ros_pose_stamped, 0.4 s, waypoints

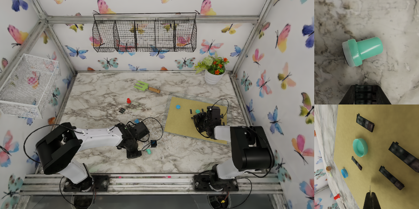R 335 -246 36, 66 29 -69, -63 -27 -73, 1. L 146 75 18, 2 -15 -99, -99 -13 0, 31. Camera -142 -29 878, 57 0 -82, 0 -100 0
right_pose: {position: {x: 0.3348, y: -0.2459, z: 0.0363}, orientation: {x: -0.767, y: 0.505, z: -0.215, w: 0.332}}
right_gripper: {position: 0.0009}
left_pose: {position: {x: 0.1456, y: 0.0746, z: 0.0182}, orientation: {x: 0.751, y: -0.656, z: 0.056, w: 0.052}}
left_gripper: {position: 0.0311}

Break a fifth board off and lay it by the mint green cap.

right_pose: {position: {x: 0.3267, y: -0.2494, z: 0.0420}, orientation: {x: -0.766, y: 0.508, z: -0.212, w: 0.332}}
right_gripper: {position: 0.0147}
left_pose: {position: {x: 0.1464, y: 0.0731, z: 0.0305}, orientation: {x: 0.750, y: -0.657, z: 0.055, w: 0.053}}
left_gripper: {position: 0.0449}
